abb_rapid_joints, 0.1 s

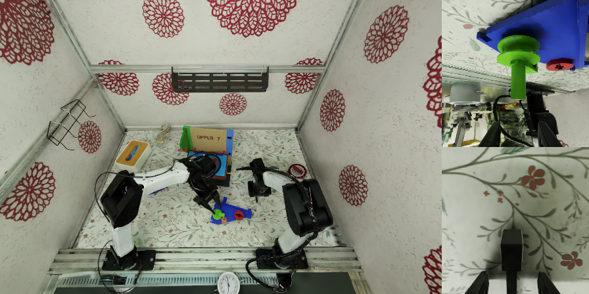R joints 13 95 49 -38 1 13, 286 -241 16, 17 0 -99, 2 -100 0, 42. L joints -46 111 81 -56 45 -90, 174 -42 109, -46 -52 -72, 69 -72 7, 33. Camera -130 -64 879, 64 0 -77, -1 -100 0
T_ROB_R: MoveAbsJ [13.5,94.9,49.2,-37.5,1.5,12.7], vmax, fine, tool0;
T_ROB_R: g_MoveTo 41.9;
T_ROB_L: MoveAbsJ [-45.6,110.8,80.8,-56.2,45.1,-90.5], vmax, fine, tool0;
T_ROB_L: g_MoveTo 33.2;

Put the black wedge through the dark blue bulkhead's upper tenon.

T_ROB_R: MoveAbsJ [13.6,95.0,49.5,-37.6,1.6,12.7], vmax, fine, tool0;
T_ROB_R: g_MoveTo 37.1;
T_ROB_L: g_MoveTo 33.6;
